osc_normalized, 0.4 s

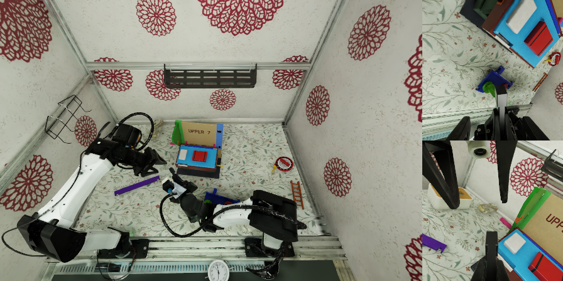R 226 84 209, 86 51 -5, 48 -76 44, 8. L 256 148 250, 21 -55 -81, 41 -70 58, 48. Camera -130 -64 879, 64 0 -77, -1 -100 0

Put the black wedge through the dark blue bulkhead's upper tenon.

[0.010, 0.038, -0.019, -0.126, -0.100, 0.004, 1.00, 0.000, 0.000, 0.000, 0.000, 0.000, 0.000, -0.04]
